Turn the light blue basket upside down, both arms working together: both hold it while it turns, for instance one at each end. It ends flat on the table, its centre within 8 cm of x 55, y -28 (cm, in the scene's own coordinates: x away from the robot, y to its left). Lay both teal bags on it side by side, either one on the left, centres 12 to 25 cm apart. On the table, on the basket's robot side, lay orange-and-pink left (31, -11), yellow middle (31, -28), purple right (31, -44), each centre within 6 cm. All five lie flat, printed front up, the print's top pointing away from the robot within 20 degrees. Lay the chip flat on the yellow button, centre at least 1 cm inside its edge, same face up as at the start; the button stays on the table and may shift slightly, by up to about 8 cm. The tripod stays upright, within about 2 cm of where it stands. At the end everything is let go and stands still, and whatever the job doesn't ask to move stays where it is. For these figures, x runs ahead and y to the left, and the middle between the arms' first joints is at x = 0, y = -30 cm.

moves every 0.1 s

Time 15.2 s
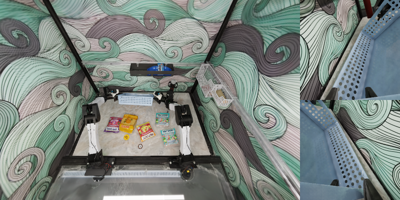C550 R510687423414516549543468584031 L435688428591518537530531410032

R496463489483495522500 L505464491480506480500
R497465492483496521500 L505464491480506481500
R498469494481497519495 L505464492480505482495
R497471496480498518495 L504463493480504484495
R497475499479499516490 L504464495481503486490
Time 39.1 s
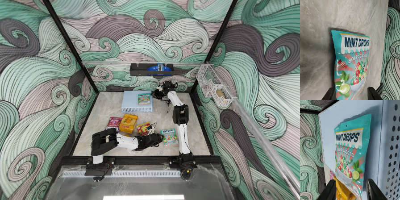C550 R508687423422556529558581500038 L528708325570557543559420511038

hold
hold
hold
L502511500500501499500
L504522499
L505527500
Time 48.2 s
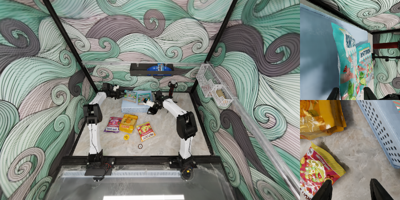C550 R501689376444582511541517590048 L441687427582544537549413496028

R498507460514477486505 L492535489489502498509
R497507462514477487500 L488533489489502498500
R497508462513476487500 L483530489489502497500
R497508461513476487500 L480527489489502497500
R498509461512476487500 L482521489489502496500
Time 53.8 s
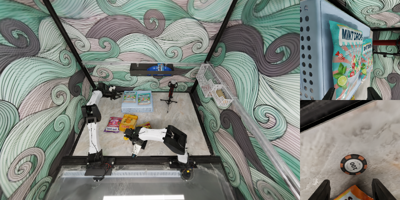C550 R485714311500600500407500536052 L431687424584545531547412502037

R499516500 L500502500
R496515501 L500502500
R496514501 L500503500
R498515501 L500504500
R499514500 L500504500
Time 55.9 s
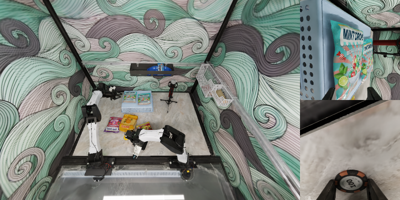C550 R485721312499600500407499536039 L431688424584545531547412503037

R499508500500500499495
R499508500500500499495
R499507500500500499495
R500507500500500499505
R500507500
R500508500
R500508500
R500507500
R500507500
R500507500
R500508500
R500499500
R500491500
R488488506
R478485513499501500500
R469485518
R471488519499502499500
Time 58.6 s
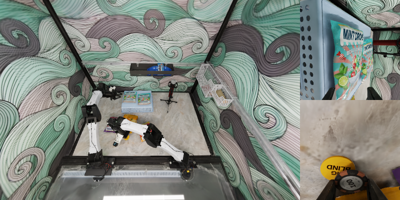C550 R448715332493600503409493540039 L431688424584545531547412503037

R515512497497500493500
R511512498498500495500
R509510499498500497500
R505507501
R503504502
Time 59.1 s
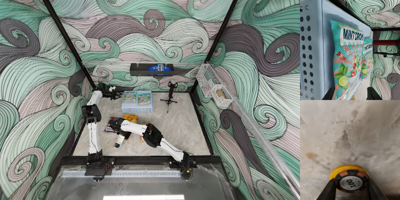C550 R452719331499600500409499541039 L431688424584545531547412503037

R502502502
R502502501
R503501501
R503501501500500499514
R503501501500500499510
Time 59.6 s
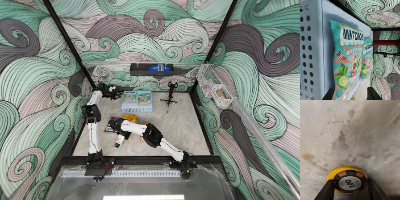C550 R451720331498600501409497541046 L431688424584545531547412503037

R503501501499500499506
R506501499
R506501499
R506501500
R506501500
R505498499
R504495499
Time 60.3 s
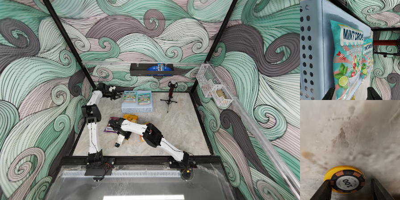C550 R452720331498600501409498541049 L431688424584545531547412503037

R502478499
R498462499
R504456501504498508500
R515460502506496514500
R524464507508495519500
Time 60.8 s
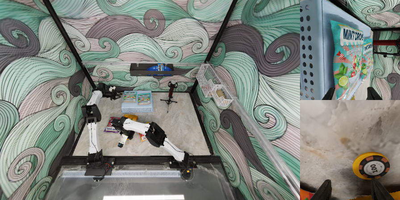C550 R460715329504600498409505540049 L431688424584545531547412503037

R508453521512494529500
R495453532514494535500
R493460535514493535500
R492471534513493532500
R490475530512493529500
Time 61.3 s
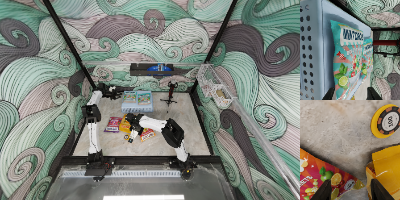C550 R475707338479598507410478537049 L431688424584545531547412503037

R486475527511493527500
R480473519509493522500
R481472516509494520500
R483473512508495519500
R489475510507496517500
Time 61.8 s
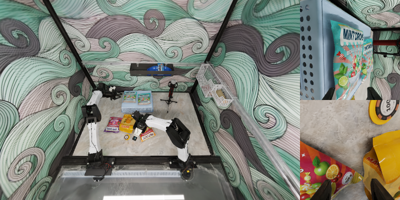C550 R477708342467594510412465532049 L431688424584545531547412503037

R490474512507497516500
R488474512508496516500
R488475510508496515500
R488475510507496515500
R487474510507497514500
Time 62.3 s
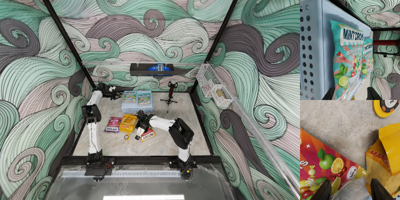C550 R480708345460591511414459530049 L431688424584545531547412503037

R485474509507498513500
R484474507507498511500
R483474506506498511500
R484474506506498510500
R484475506506498510500
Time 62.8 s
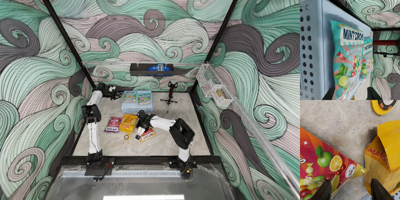C550 R480708345458590512415456530049 L431688424584545531547412503037

R485475506506498510500
R486478505505498508500
R490486503503499506500
R494494501
R497497501
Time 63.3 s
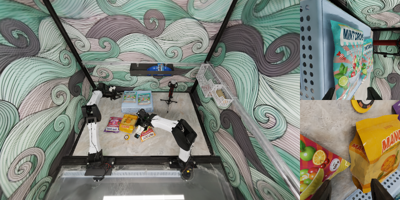C550 R477702347450585515419448526049 L431688424584545531547412503037

R498498501
hold
hold
L496499486499495501500
L492498473498491501500
L489490463499487502500
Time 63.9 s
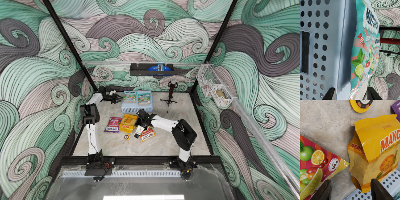C550 R477702347450585516419448526049 L432695415583548529546412515037

L485470471507484504500
L485464476510483505509
L487470476509483505509
L490480475506483505512
L490486473504482505507
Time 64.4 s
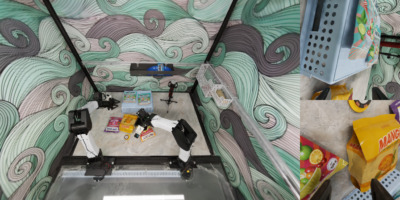C550 R476701347450585516419447526049 L429691398574551543546414523050

L491486472504481504511
L491485472504481504508
L493484472504482504512
L494486472504482504508
L495489471503482504511
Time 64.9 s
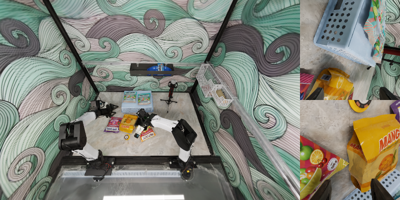C550 R476702347450585516419447526049 L428690381561555556544417534068

L497491469502482504508
L498492469502481504512
L499493469501480503508
L500496469501479503505
L499499469500479502500
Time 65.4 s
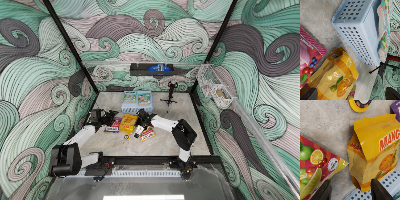C550 R476702347450585516419448526049 L431691364548558566540419543082

L500502469500478502500
L500505469500476502500
L503510470499475501500
L503515471498473500500
L502518478498472500500
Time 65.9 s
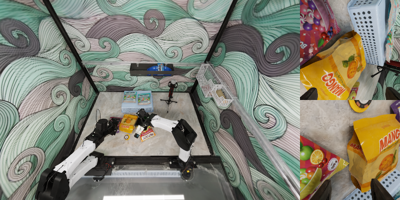C550 R476702347450585516419448526049 L438694350536559572534420549082

L499517484499473500500
L494513491501474500500
L488505498503478500500
L490501502504481499500
L493500503505483499500
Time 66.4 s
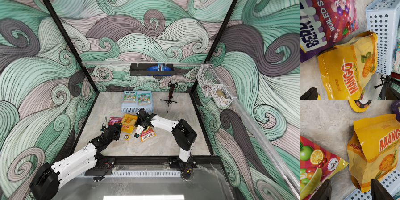C550 R476702347450585516419448526049 L441701343521562576525422557082

L498501502505486499500
L498502502504488499500
L497499503505488498500
L498498503505490498500
L499498502505490498500
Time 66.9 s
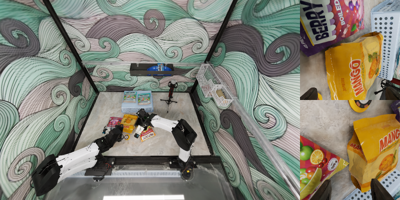C550 R476702347450585516419448526049 L443704341515561578520421559082

L498498502504491499500
L497497503504492499500
L495495504504493499500
L495494504504494500500
L495495503504496500500
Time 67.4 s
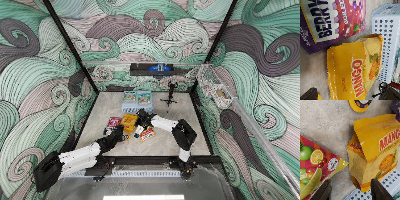C550 R476702347450585516419448526049 L444705341511560579516421559082

L496495503503497500500
L496495503503497500500
L497495503503497500500
L497496502502498500500
L499497501
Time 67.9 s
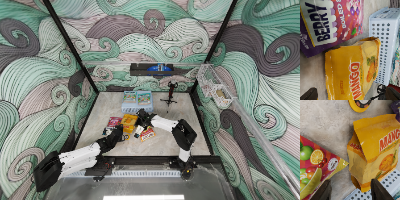C550 R476702347450585516419448526049 L443704342509558581515419557082

hold
hold
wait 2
L502511501
L503521503
L503525504
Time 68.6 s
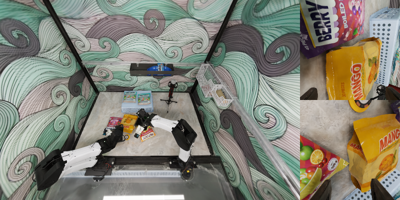C550 R476702347450585516419448526049 L443705342509558581514419556082

L503522505
L505511508503500497500
L507505510504500496500
L504507510
L501511510
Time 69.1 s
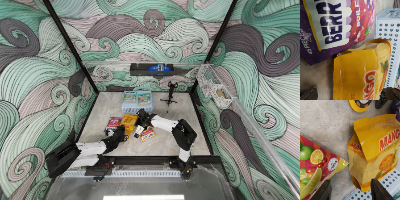C550 R476702347450585516419448526049 L444712344508557582513418556082

L502511519
L505511527497503503500
L500500500500500500500
L500500500500500500500
L498503487
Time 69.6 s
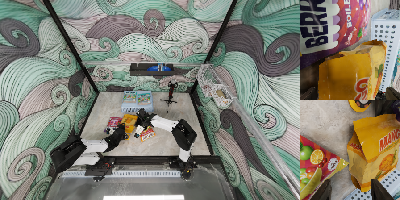C550 R476702347450585516419448526049 L445711348508554584509416553082

L495505495
L495507497497499502500
L497509507495501505500
L499511517492503507500
L498509502493504507500
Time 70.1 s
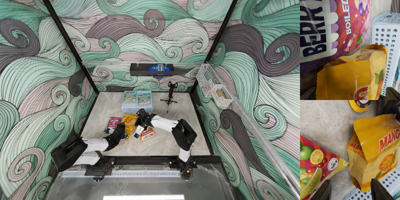C550 R476702347450585516419448526049 L444712350506555583509417555082

L497507482494505505500
L494507466495505504500
L492507467495503504500
L490492477495500504500
L489478483495499505500
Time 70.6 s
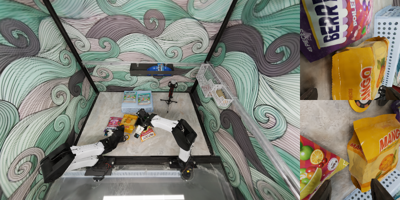C550 R476702347450585516419448526049 L444709343510557582513418556082

L490481490496498504500
L493492493496499505500
L492509493494499507500
L494511494494500506500
L496506497496500504500
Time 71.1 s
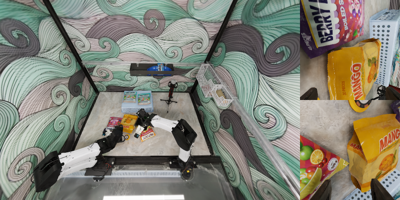C550 R476702347450585516419448526049 L442705341507559581515419557082

L498503499
hold
hold
L502498501
L502498501
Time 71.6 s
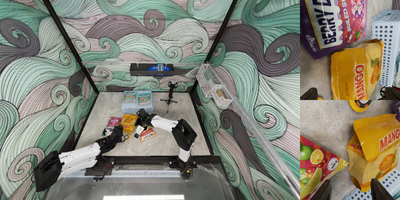C550 R476702347450585516419448526049 L441705340506560580516421559082

hold
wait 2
L506499500500502497500
L510499500500504496500
L513498500501505495500
L514497500501505494500
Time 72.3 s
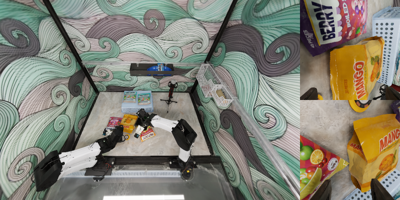C550 R476702347450585516419448526049 L443705341509560579515421559082

L514497500501505494500
L515498500501506495500
L515498500501506495500
L513498500502505495500
L510497500502504496500
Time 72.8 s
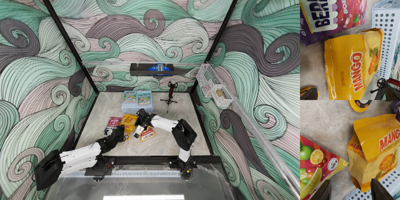C550 R476702347450585516419448526049 L447705341516560579514420558082

L506498500502503498500
L504500499501503499500
L503501499
L503501499
L502501499
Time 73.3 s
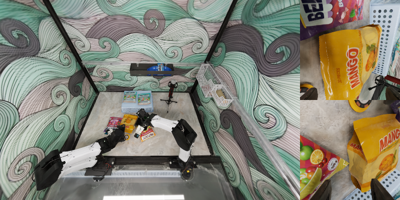C550 R476702347450585516419448526049 L448704341518558579513419557082

L500502498
L499503498
L499502498
hold
hold
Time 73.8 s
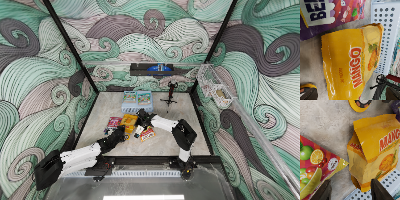C550 R476702347450585516419448526049 L448704340519559579514419557082

hold
hold
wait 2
L500511502
L500521505500501500500
L501524506
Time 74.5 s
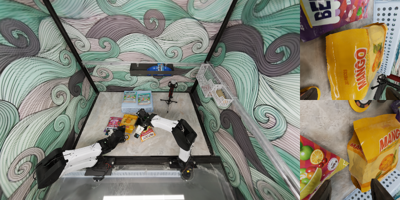C550 R476702347450585516419448526049 L448707340520558579515419556082

L503519508
L506507510503501496500
L504507509502501497500
L501510509
L500513509
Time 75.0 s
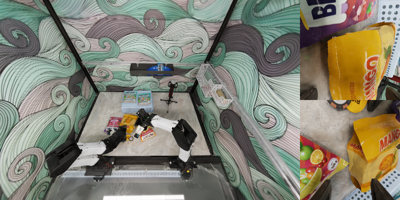C550 R476702347450585516419448526049 L450712344521556580513417554082

L501513519
L503513527496501503500
L504516525496501503485
L504520517495502503485
L503518506495503503460
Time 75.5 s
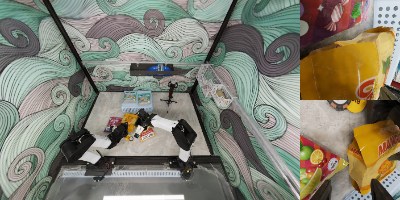C550 R476702347450585516419448526049 L452714354520554581512416553062

L500514502495502503460
L499512498495502503460
L498512497495502503460
L498512497495502503460
L498513497495501503460
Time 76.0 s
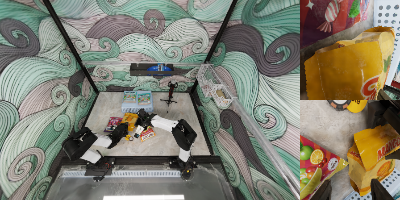C550 R476702347450585516419448526049 L452714355521554582512416553054

L498504496495501503490
L498495495495501503490
L498483494496501503490
L498474494498501502490
L499466497500500501460
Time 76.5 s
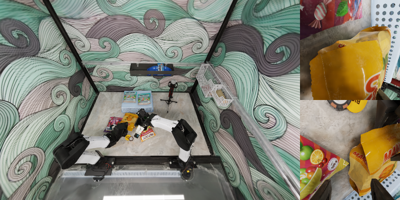C550 R476702347450585516419448526049 L452711354522557579515418556052

L500459500502499500460
L502464505504498498460
L503472507505498498460
L502482506505498498490
L503483507506498497490
